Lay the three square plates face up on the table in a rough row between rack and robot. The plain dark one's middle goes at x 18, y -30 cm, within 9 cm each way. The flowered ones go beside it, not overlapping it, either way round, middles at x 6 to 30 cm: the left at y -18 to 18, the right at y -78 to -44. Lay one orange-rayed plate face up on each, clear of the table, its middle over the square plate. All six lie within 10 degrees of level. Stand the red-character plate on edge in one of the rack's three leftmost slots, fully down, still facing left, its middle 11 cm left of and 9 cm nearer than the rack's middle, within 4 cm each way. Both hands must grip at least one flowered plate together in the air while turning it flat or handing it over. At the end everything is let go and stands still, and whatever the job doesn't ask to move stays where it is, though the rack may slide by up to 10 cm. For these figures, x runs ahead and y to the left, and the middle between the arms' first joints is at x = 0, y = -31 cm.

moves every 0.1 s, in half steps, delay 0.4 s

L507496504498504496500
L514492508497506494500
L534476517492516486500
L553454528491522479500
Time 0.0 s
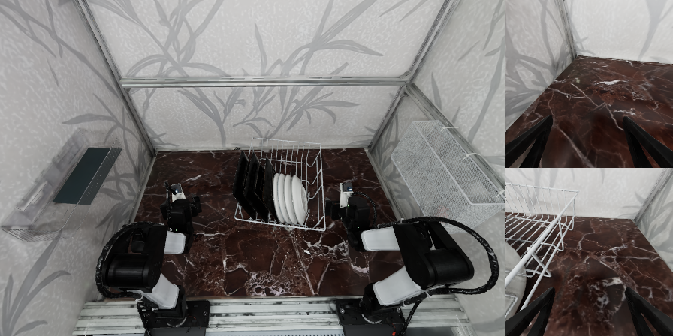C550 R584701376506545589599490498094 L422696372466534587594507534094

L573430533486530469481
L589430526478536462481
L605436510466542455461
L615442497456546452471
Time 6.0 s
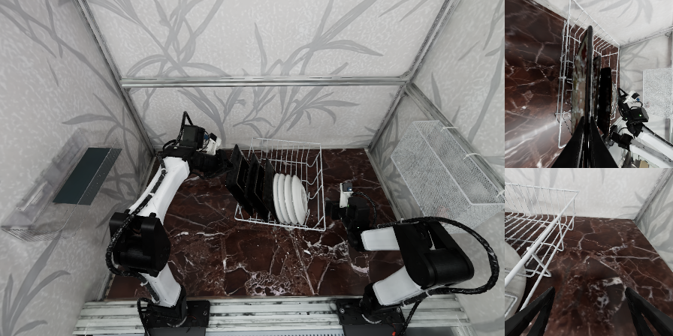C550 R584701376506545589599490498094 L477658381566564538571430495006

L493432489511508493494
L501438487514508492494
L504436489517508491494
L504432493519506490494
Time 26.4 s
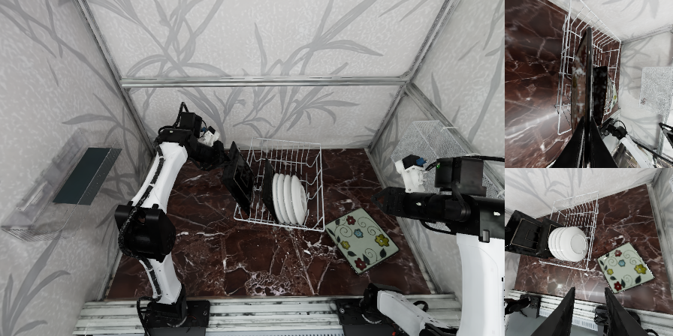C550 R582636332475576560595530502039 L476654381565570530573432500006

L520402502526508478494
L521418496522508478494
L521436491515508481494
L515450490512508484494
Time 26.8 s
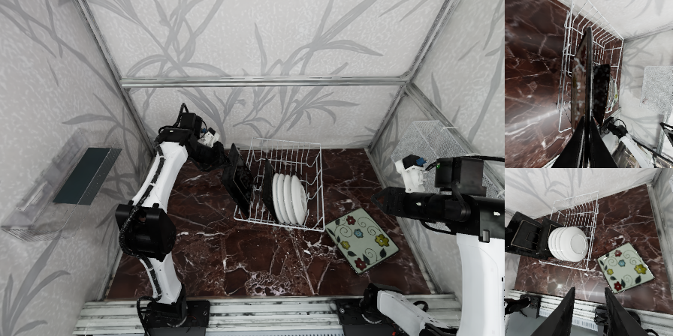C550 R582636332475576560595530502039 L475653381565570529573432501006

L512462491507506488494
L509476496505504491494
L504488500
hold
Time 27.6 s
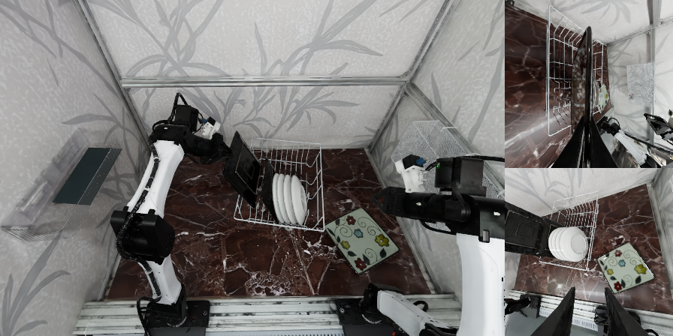C550 R582635332475576560595530502039 L479642381573560533566426490006

L499502502
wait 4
L485498487500496512494
L467494474500490523494
L433474440505482544495
L402454409510474563495
L390458390514472580494
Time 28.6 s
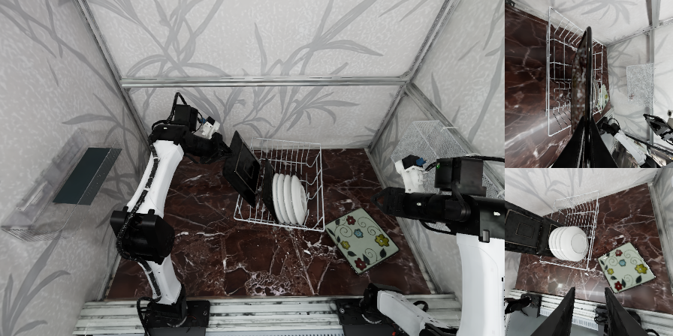C550 R582636332475576560595530502039 L478642381572560534566426490006

L386474386513470590494
L397530406501472598495
L413578431489474602494
L424622452483474606494
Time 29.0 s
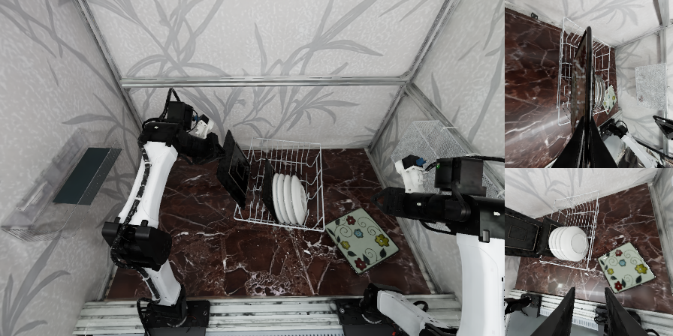C550 R582636332475576560595530502039 L470633372557570544580440492006

L423644461480472611495
L419642456488472613495
L415624456500472613494
L409612454512476615495
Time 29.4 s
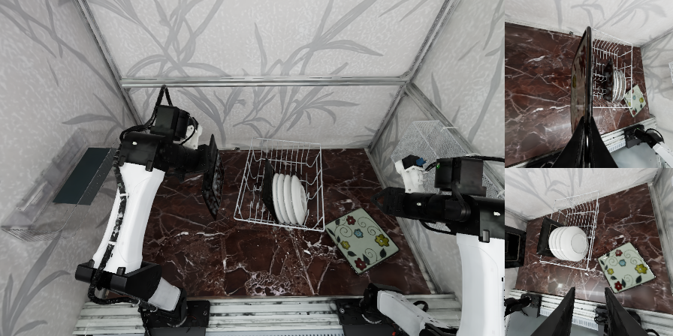C550 R582636332475576560595530502039 L463633355526583550596473494006

L406606459519478619495
L401606464524484622495
L395604462528488627495
L390596462529498625495
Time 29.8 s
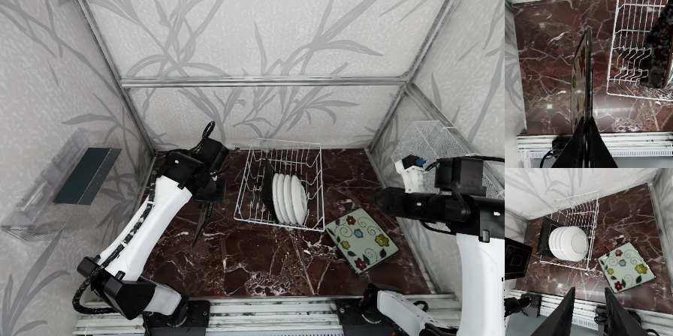C550 R582636332475576560595530502039 L463656343491592539599511495006

L391586465529508625495
L392570468525516621495
L394556471520524618495
L399538479516528608494
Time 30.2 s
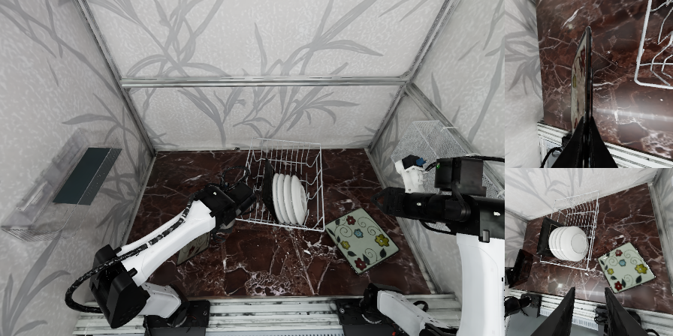C550 R582636332475576560595530502039 L460680333461583540590543499006

L405534477509530600494
L414528485507528585494
L426530492505524572494
L434526499505520560494
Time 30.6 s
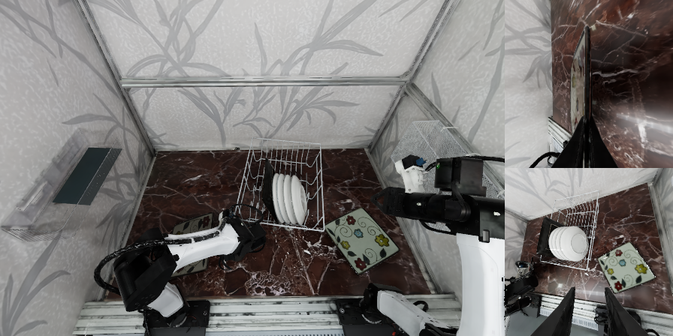C550 R582636332475576560595530502039 L454699325439566543573568499006

L441528498502518552494
L446522494502516545494
L449518492500514539494
L452510491501512535494
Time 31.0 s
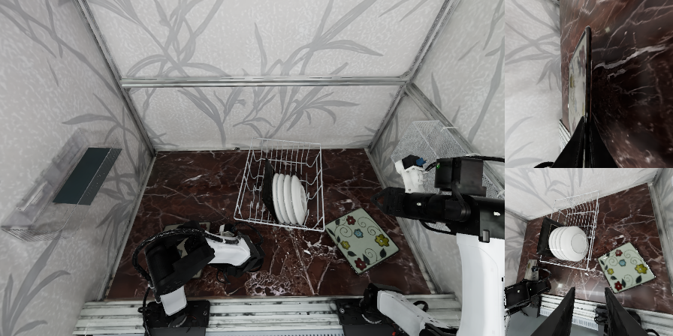C550 R582636332475576560595530502039 L450708324430554548560580496006

L453502489500510532494
L453498489500508532494
L456496488498508531494
L456496488498508531514
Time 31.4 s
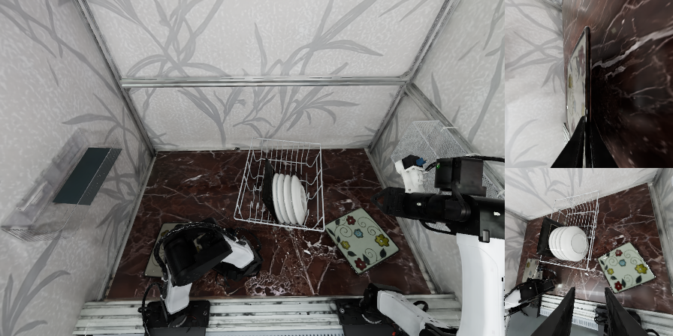C550 R582636332475576560595530502039 L447712324427547550551586494007

L456494488499508530507
L458488489498508531500
L457466494496514539500
L465458501495514536500
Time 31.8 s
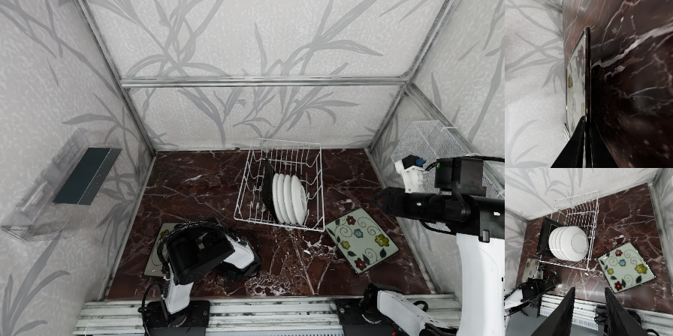C550 R582636332475576560595530502039 L447714324428547550552585495008

L473458503494514534500
L478458506495514532500
L481460505496512528508
L484466504495510525508
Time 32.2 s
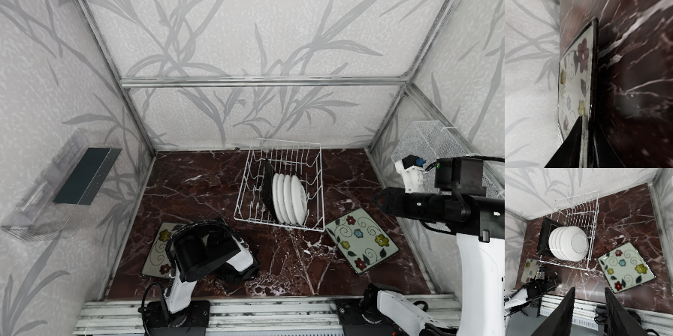C550 R582636332475576560595530502039 L445718322427547549552585497014

L487472502493508519505
L489480498495504513500
L492488498495502509500
L495492497497500505500
